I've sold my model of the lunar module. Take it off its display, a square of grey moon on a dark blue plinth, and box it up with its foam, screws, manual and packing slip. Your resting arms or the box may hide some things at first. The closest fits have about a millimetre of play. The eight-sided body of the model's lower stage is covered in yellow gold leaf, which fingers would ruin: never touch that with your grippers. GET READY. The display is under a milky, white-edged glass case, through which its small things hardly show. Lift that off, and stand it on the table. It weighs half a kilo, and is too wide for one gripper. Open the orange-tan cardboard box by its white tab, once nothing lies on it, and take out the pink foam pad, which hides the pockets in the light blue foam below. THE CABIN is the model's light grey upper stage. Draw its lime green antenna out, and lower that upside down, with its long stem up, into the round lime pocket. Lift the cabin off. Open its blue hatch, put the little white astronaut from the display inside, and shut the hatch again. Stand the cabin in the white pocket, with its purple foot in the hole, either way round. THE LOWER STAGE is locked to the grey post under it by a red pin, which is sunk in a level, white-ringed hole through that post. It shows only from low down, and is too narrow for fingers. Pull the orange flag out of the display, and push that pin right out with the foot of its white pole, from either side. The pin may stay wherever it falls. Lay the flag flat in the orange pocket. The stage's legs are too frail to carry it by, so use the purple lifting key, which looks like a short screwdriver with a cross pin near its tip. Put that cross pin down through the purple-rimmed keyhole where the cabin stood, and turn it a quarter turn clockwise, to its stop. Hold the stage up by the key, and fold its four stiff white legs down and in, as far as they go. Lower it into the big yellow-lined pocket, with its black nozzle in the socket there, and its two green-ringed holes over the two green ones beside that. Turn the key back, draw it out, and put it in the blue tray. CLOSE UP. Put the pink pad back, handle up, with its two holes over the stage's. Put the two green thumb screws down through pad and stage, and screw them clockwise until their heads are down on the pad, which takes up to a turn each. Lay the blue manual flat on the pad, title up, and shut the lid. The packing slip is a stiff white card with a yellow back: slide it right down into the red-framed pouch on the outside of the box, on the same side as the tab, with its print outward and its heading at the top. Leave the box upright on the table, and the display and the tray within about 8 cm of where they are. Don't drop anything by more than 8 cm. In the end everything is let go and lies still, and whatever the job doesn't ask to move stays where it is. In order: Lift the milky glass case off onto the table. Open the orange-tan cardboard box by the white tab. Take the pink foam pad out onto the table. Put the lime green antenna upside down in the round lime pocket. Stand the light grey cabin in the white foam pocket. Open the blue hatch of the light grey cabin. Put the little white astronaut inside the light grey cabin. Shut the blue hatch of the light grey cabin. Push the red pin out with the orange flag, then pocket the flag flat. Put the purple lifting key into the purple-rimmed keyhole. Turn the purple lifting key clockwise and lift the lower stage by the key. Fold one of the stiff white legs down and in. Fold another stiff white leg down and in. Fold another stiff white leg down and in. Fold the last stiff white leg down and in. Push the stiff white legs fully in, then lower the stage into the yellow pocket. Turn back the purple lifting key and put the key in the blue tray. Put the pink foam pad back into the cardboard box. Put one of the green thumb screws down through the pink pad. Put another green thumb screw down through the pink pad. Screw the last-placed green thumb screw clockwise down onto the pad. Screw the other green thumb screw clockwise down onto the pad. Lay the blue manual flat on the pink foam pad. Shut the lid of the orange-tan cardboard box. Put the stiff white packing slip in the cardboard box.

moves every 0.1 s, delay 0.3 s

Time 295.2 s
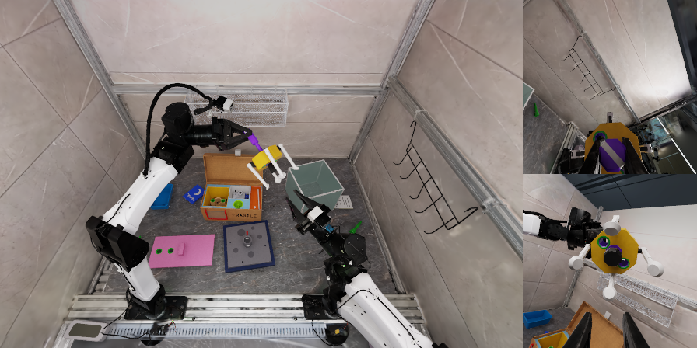C550 R521624339434456561575469558028 L495595373600496499496413451018

R498504500
hold
R500498498
R500497498
R500496497
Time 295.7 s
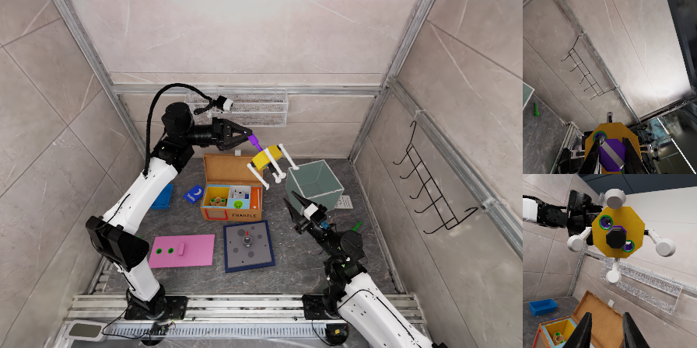C550 R521629341433463564574470560028 L495595373600496499496413451018

R500497497
R500497498
R500497498
R500497499
R500497499
R500497499
R500498499
R501498500
hold
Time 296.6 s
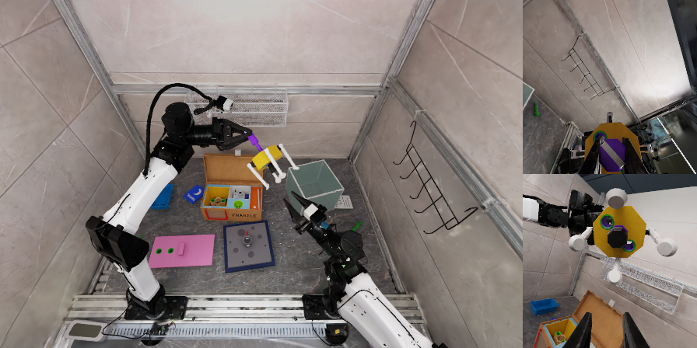C550 R520629341433463564574470560028 L495595373600496499496413451018

hold
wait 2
R503495501487496510500
R507491502474493520500
R510486503463490529500
R513484506457490533500
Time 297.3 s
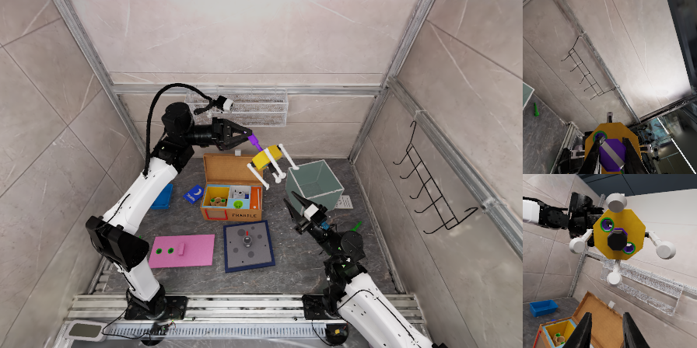C550 R520628341433462563574471561028 L495595373600496499496413451018

R513489509452489534505
R513495511449489534505
R513498509448488534500
R511498507449487534500
R508500506449485535500
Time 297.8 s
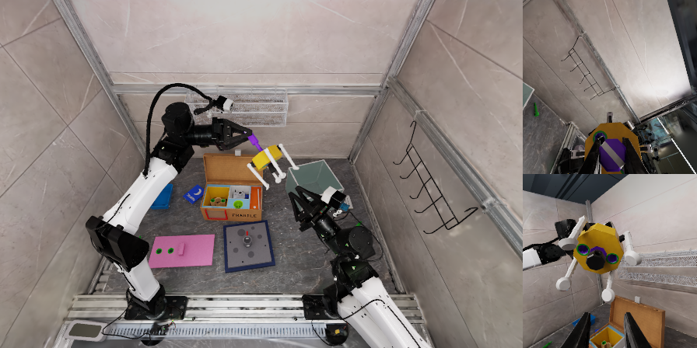C550 R524620341436467569566523572031 L495595373600496499496413451018

R505501505448484535500
R500501506453485531500
R496499506459486527500
R489497509472489518500
R485496512483493510500
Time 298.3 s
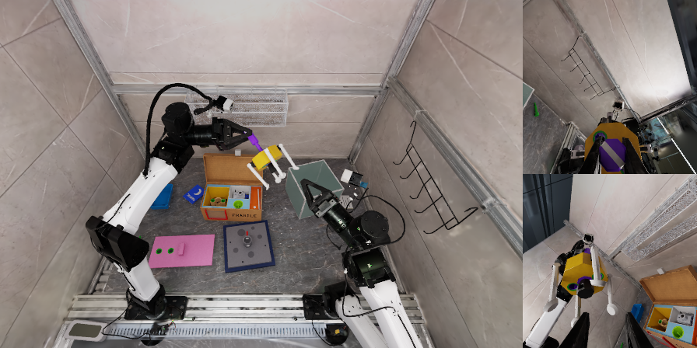C550 R531613345438481576535581548032 L495595373600496499496413451018

R485494515491496505500
R485490514496498502500
R489486515
R490483514
R496486511502503501500 L501500498
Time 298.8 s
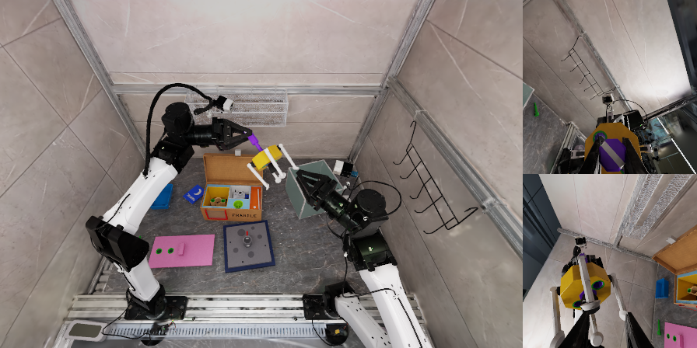C550 R527612350432492573514596524032 L495595373600496499496413451018

R501489507502504501500 L501500497
R504492504502504500495 L501500497
R503493503502504500495 L500499496
R502494503502503500495 L500499497
R502494502502503500495 L500499497
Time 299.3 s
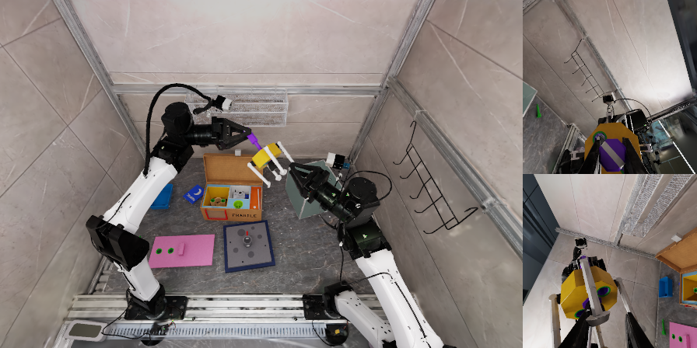C550 R523610355430493572513597521032 L494596374600496500497413451018

R502495502502502500495 L500499498
R502495501502501500495 L500499498
R501497500501500499495 L500498499
R501498500501500499495
R500499499501500499495
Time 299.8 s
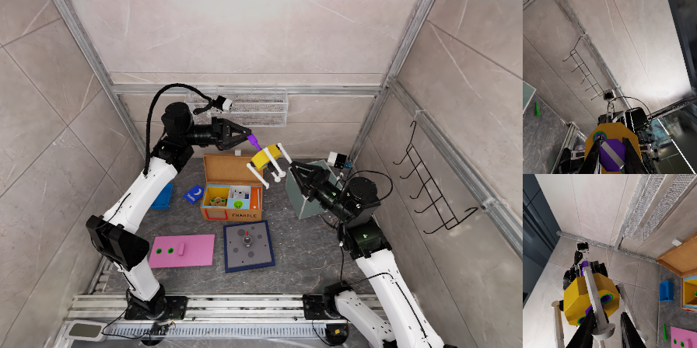C550 R524609355432492573513597522023 L494596374600496499496413451018

R499501499500500499495
R499502500500500499495
R500502501500500499495
R500502500500500499508
hold
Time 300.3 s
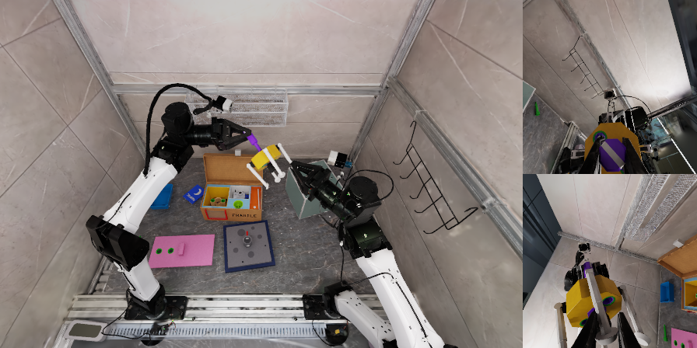C550 R524608355433491573513596523018 L494596374600496498496413451018

hold
R500502500
R500502501
R500502501
hold
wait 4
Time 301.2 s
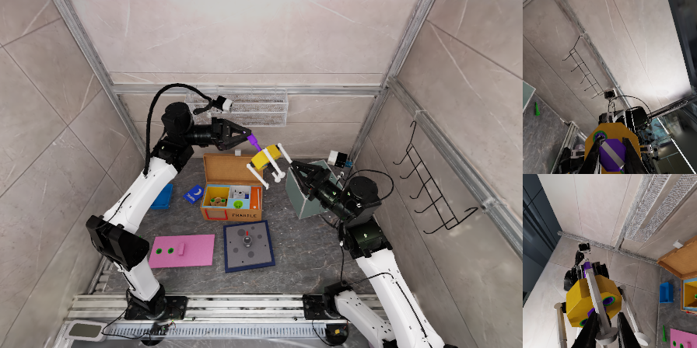C550 R524608355433491573513596524018 L494596374600496499496413451018

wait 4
R497502498498498503500
R495503496496497505500
R493505495494496507500
R491507495493495508500
R489508493493498509500
R488508491493500510500
R488508492495510510500
R490507494497518510500
R493507498497516507500
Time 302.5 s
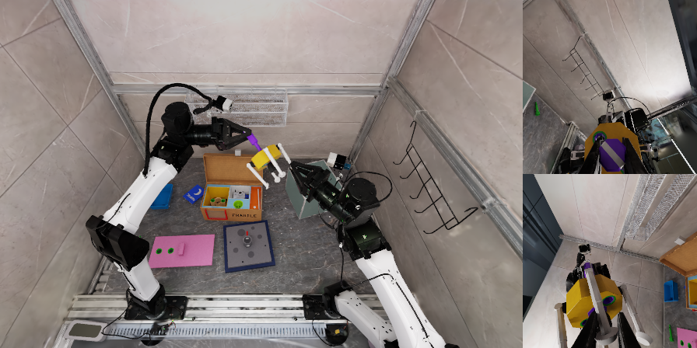C550 R523608355434491574508598520018 L495596373600497499496413451018

R498504502498510506500 L500500504
R500505506499505503500 L501502506499497500490
R499506506499502503500 L501502506499497500490
R498506504 L501503505
R497506503 L500503504
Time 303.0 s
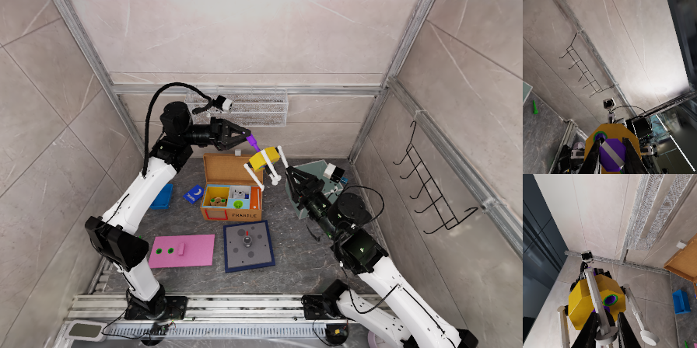C550 R521608351447487583504598518018 L494595372600496497495413451018

R496506502 L500503504
R496506501 L500503503
R496506501 L500503503
R496506500 L500503502
R496506500498498498500 L500503502
